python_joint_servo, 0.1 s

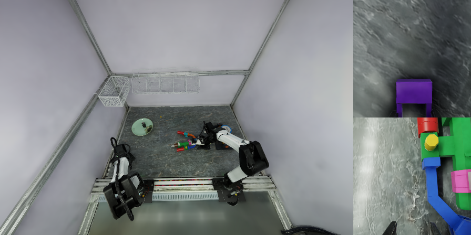R joints 19 91 55 -47 -30 -73, 244 -126 67, -5 52 -85, 100 8 -1, 29. L joints 30 59 22 -34 -7 -21, 159 418 15, 21 26 -94, 78 -62 0, 27. Camera -108 38 889, 62 0 -78, -2 -100 -1
right.servo_j([0.339, 1.582, 0.962, -0.817, -0.528, -1.278])
right.gripper.move(0.029)
left.servo_j([0.531, 1.032, 0.390, -0.588, -0.129, -0.359])
left.gripper.move(0.027)

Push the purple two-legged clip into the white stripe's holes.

right.servo_j([0.293, 1.581, 1.019, -0.896, -0.575, -1.098])
left.servo_j([0.511, 0.975, 0.488, -0.744, -0.141, -0.344])
left.gripper.move(0.000)
